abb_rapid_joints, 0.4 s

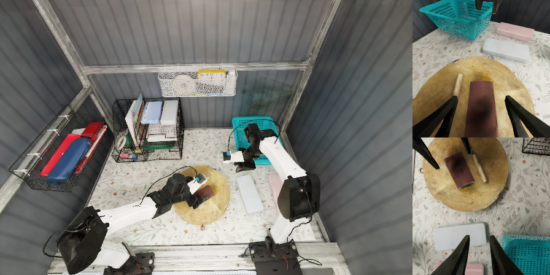R joints 6 98 89 -74 -23 -83, 323 -197 171, 3 42 -91, 100 1 4, 32. L joints -47 86 42 7 11 13, 253 -20 112, 38 -72 -58, -89 -44 -4, 79. Camera -100 -36 899, 65 -3 -76, -8 -100 -3
T_ROB_R: MoveAbsJ [6.2,98.3,88.7,-74.1,-23.3,-82.7], vmax, fine, tool0;
T_ROB_R: g_MoveTo 31.9;
T_ROB_L: MoveAbsJ [-47.0,85.5,41.5,7.4,11.5,12.5], vmax, fine, tool0;
T_ROB_L: g_MoveTo 79.3;

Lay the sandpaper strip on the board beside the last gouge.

T_ROB_R: g_MoveTo 32.3;
T_ROB_L: MoveAbsJ [-41.4,67.1,41.0,-12.7,16.2,16.0], vmax, fine, tool0;
T_ROB_L: g_MoveTo 79.8;
